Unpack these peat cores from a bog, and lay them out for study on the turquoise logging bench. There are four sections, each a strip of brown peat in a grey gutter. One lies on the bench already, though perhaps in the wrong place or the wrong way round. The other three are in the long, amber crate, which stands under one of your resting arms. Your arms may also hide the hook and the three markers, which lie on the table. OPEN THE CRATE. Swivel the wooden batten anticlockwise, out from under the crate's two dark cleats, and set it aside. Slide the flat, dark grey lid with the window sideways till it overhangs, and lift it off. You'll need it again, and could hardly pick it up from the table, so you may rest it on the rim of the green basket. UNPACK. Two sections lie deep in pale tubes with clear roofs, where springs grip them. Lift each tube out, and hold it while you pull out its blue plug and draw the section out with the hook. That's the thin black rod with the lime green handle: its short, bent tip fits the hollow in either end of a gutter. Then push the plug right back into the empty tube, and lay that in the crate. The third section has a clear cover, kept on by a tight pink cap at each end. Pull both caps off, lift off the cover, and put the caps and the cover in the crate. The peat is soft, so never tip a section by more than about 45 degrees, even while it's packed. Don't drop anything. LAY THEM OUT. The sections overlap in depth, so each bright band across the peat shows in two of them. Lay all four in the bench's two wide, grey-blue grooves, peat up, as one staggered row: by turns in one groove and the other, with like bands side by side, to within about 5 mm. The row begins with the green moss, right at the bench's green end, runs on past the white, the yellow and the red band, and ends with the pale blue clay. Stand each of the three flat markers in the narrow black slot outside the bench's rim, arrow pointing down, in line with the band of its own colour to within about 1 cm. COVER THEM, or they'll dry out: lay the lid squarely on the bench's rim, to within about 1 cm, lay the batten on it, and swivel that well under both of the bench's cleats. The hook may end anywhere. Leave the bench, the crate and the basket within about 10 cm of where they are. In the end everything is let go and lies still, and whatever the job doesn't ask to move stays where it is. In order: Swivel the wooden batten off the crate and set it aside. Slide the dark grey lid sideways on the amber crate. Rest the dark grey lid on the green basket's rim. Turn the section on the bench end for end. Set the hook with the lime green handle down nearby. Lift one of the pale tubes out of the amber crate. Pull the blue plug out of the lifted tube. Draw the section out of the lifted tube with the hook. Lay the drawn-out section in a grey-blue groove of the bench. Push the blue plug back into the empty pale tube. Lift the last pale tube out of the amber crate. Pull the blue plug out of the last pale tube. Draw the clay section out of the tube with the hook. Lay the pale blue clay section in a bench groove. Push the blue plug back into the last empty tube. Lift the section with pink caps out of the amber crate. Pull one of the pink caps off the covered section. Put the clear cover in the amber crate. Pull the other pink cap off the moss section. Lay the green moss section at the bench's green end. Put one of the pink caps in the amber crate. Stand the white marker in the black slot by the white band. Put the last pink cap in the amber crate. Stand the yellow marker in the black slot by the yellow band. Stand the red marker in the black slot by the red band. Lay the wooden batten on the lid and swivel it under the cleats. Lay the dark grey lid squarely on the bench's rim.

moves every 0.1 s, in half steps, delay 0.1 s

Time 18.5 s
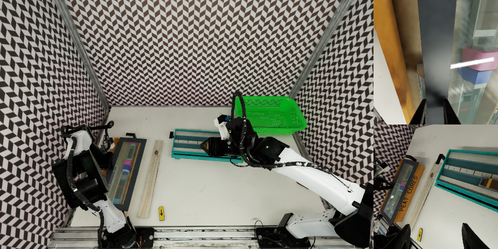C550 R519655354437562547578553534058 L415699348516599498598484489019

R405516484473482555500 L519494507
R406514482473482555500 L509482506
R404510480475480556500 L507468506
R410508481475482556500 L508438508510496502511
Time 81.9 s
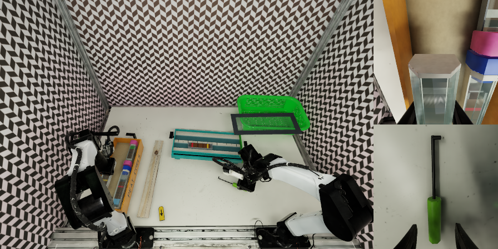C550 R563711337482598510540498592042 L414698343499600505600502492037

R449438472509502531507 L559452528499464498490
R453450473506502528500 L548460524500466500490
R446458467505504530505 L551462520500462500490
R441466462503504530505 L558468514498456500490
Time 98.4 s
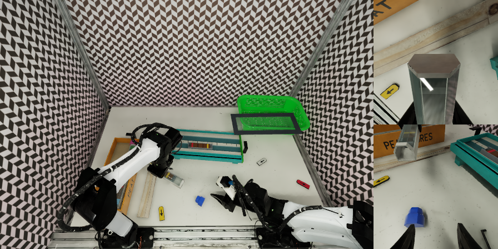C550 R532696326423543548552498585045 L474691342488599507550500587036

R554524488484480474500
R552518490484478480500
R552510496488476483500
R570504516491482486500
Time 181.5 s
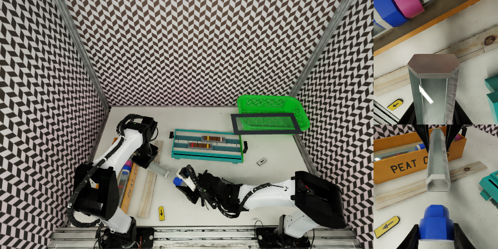C550 R493690330423546544549498587037 L459692351497600501551501586037

R482492508
R480492508
R482492506
R486494505
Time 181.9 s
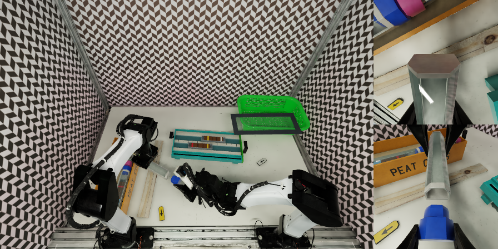C550 R491689332423546544549498587037 L459692350497600502551500586037

R493498503
R496498501
R494498501
R494498501
R494496501
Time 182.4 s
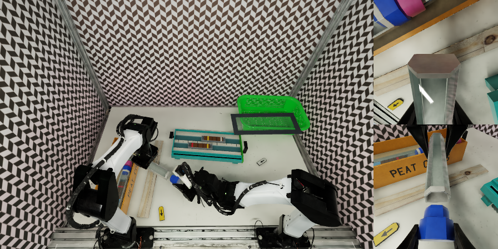C550 R490689332423546544549498587037 L459692350497600502551500586037

R496496499
hold
hold
hold
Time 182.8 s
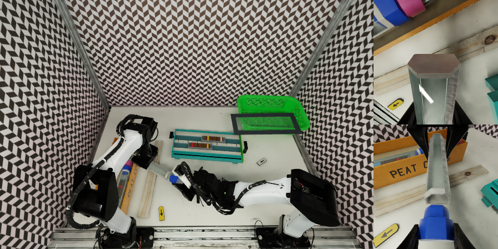C550 R490689332423547544549498587037 L459692350496600502551500586037

R500498502 L505500497
R501498504503496503490 L507500496
L510500494
L509500496
L507500497
hold
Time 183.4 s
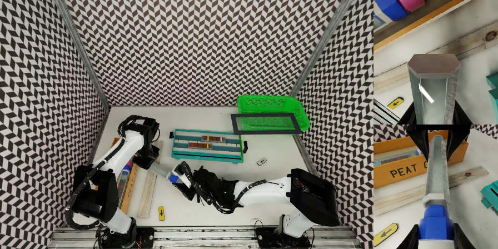C550 R489689333423546543548497588037 L461692350496600501552501585037

hold
R504506501
R504508499
R504508499
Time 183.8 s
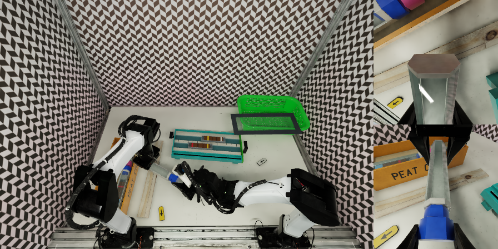C550 R489688333422545543547497588037 L461692349496600501552501586037

R502504499
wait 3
L502500499
L505500497
L507498496
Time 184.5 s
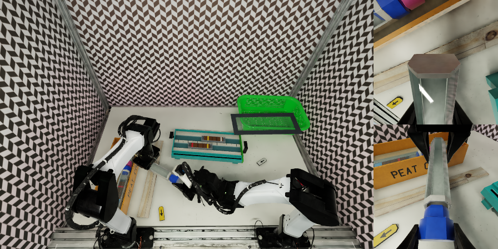C550 R490689333422545543547497588037 L461692349496600502551500586037

L512498494
L512500493
L514500491
L515500489
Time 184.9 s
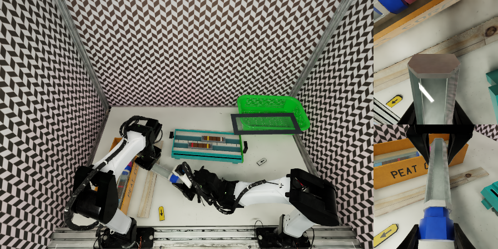C550 R490689333422545543547497588037 L463692349496600502552500586037

R495488503501502504490 L520500484497500495490
R490476506504502509490 L528502478492500490490
R488476506504502509490 L525502479492500490490
R486466509505502514490 L530504476489502485490
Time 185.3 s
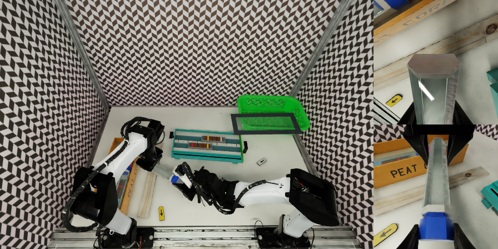C550 R490689333422545543547497588037 L464691348495600503552500586037

R483458510507502516490 L535504473486502482490
R481452512506502518490 L538502470484504480490
R481454510506502518490 L535502471486504482490
R479448511508502518490 L538502468484504480490
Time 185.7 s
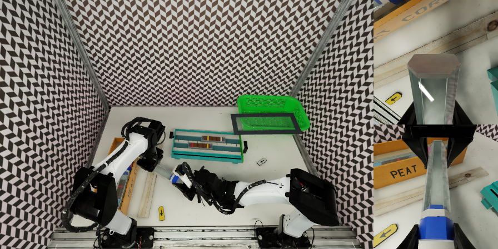C550 R490689333422545544548497588037 L465692347496600502552500586037

R476442513510502521490 L541502464483504477490
R474438514509502523490 L546502461481506477490
R474432516511502525490 L551502457477506474490
R472430516511502525490 L551502457477506474490
R472430516511502525490 L551502457477506474490
R472430516511502525490 L551502457477506474490
R472430516511502525490 L551502457477506474490
R472432516511502525490 L551502457477506474490
R472430516511502525490 L551502457477506474490
R472430516511502525490 L551502457477506474490
R472430516511502525490 L551502457477506474490
R472430516511502525490 L551502457477506474490
R476444513508502520490 L541502464482504479490
R481456510507502516490 L531502472486504482490
R491478504503500507490 L513500489494502492490
R500502498498500500490 L495500503500500502490
L495500503
L498500501
R500500498500500500520
R500500498500500500520
R500500500500500500514
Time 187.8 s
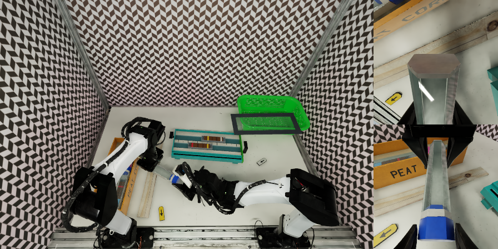C550 R490689333422545544548497588048 L465692347496600502551500586037

hold
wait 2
R510496492
R522494487
R538488478
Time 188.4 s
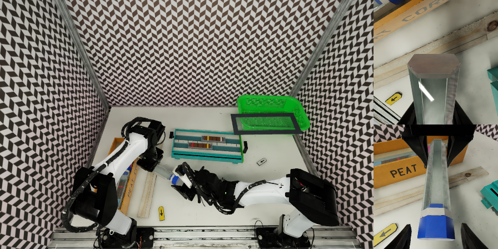C550 R490690332422546543548497588056 L465692347496600502551500586037

R547474476
R533472481 L497496514500506500490
R517482488 L490492526500512500490
R506498493 L478482550500524500490
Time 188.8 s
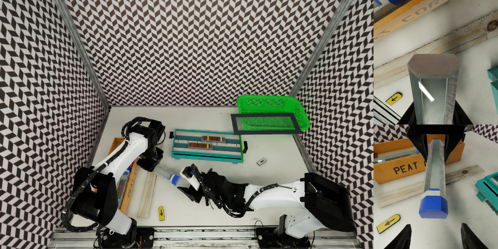C550 R496687330421544544548497588056 L465691348496600502552500585037

R503506495 L466476566500534500490
R503504495 L474482551500530500490
R503502497 L469484546498536500490
L459484542496540501490
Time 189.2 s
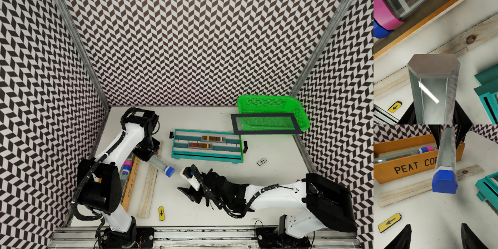C550 R497687329422545544547497588056 L460688357496600504561499579037

L459484544496538501490
R500494500 L449484543498540500490
R500494500 L442486536498546500490
R500494500 L446490528496540499490
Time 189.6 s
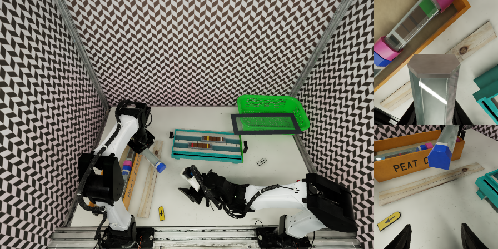C550 R497688329423546544548497588056 L452685365496600504573500568037

L438494520498544500490
L433498513496546499490
L441498507497542497490
L435502497499544498490
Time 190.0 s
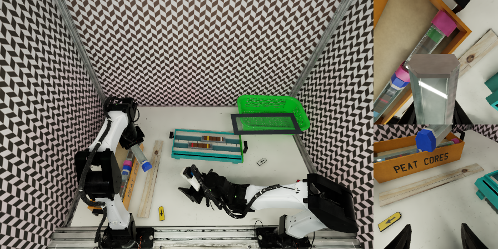C550 R497687329422545544548497588056 L441684368496600504584502555037

L435506487500548498490
L444508483500544498490
L446514469500544498490
L448514459504546499490
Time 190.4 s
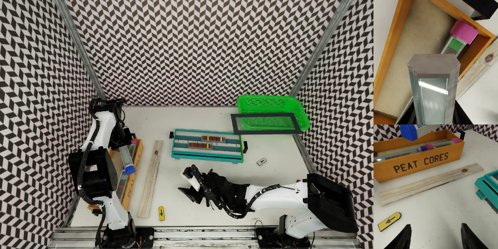C550 R497687329422545544548497588056 L429685366496600502592503539037

L456508461506542499490
L458506453509544498490
L464510451511546498490
L472512452509542498490
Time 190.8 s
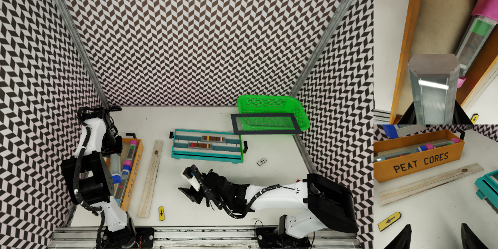C550 R497687329422545544548497588056 L421688357497600501598503522037

L478514454508540500490
L486512464510538500490
L490512465509534498490
L491510469509528498490
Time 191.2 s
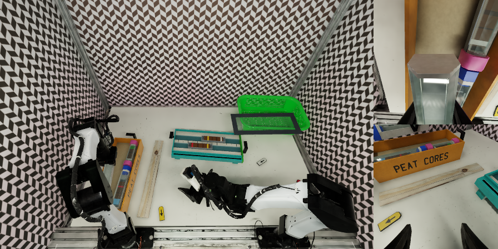C550 R497687329422545544548497588056 L416691348498600501600502505037

L492508480509524498490
L499512487508518500490
L501512494508514500490
L502514499508510500490
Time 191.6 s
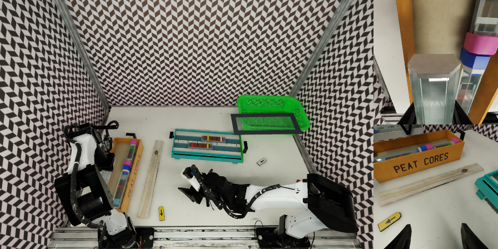C550 R497687329422545544548497588056 L415693343498600501600502495037

L500514500509508498490
L498516500509506498490
L500514500509504498490
L501510502508504500490
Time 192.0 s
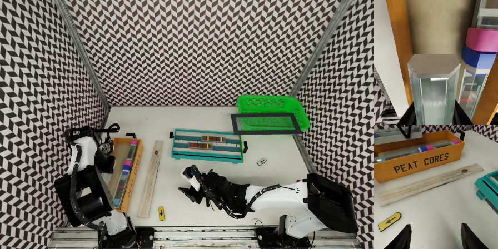C550 R497687329422545544548497588056 L414695342499600501600502492037

L503502505508502500490
L503498507508502500490
L503498505508502500490
L503498505508502500490
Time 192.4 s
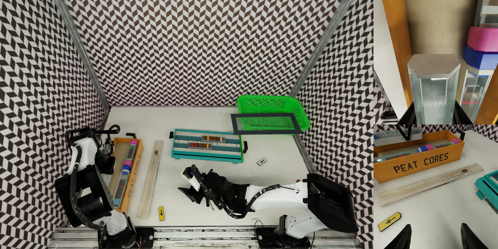C550 R497687329422545544548497588056 L414696342498600501600502491037

L503498505508500500490
L503498503507500497490
L503500505
hold
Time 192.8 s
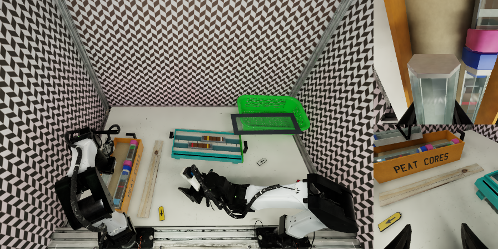C550 R497687329422545544548497588056 L414696343498600504600502490037

hold
hold
hold
hold
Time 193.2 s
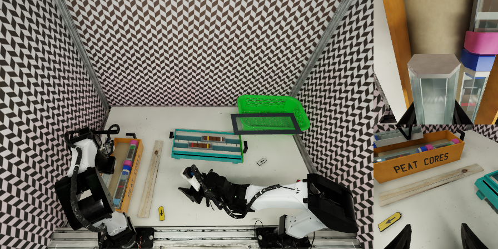C550 R497687329422545544548497588056 L415696343499600505600501490037

L499514498498500501490
L500526498495500503490
L500538498
L498540501
L495540505
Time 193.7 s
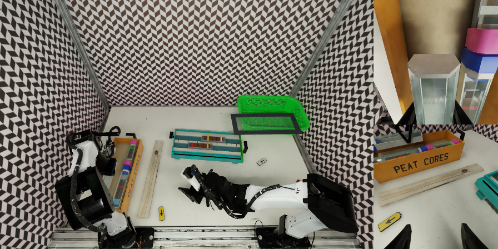C550 R497687329422545544548497588056 L415699342500600505600501490037

L494536507
L494528507
L495524505
L495524503
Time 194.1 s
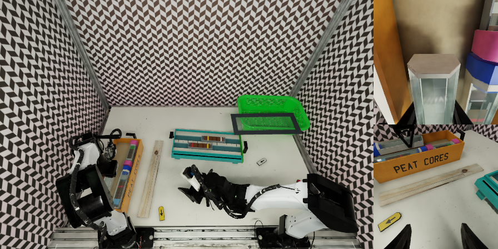C550 R497687329422545544548497588056 L415703343499600505600501490037

L498528500
L498528500
L498524500
L498518501
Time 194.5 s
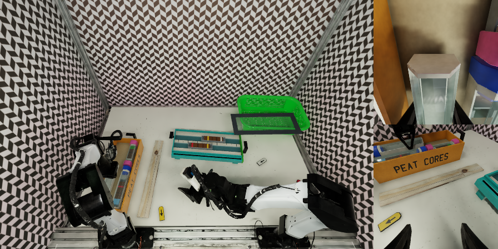C550 R497687329422545544548497588056 L415706342499600505600501490037

L498514501
L498512500
L499512498
L499512498
